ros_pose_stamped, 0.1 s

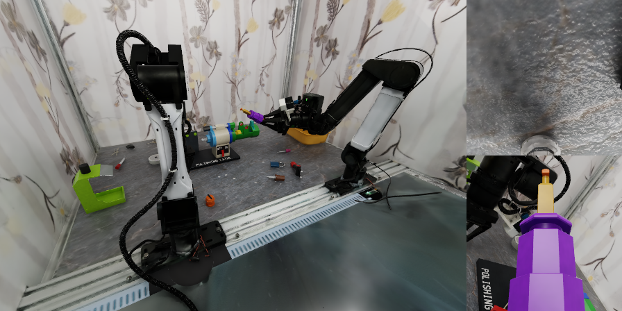R 265 -77 198, 37 93 2, 76 -32 57, 16. L 291 249 35, -1 -1 -100, 2 -100 1, 40. Camera -328 326 430, 80 -37 -48, -42 -91 0
right_pose: {position: {x: 0.2648, y: -0.0772, z: 0.1977}, orientation: {x: -0.438, y: -0.547, z: -0.682, w: 0.206}}
right_gripper: {position: 0.0160}
left_pose: {position: {x: 0.2908, y: 0.2495, z: 0.0347}, orientation: {x: 1.000, y: 0.008, z: -0.003, w: 0.005}}
left_gripper: {position: 0.0396}

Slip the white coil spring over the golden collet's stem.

right_pose: {position: {x: 0.2649, y: -0.0772, z: 0.1976}, orientation: {x: -0.439, y: -0.548, z: -0.682, w: 0.206}}
right_gripper: {position: 0.0000}
left_pose: {position: {x: 0.2908, y: 0.2496, z: 0.0346}, orientation: {x: 1.000, y: 0.008, z: -0.003, w: 0.005}}
left_gripper: {position: 0.0000}
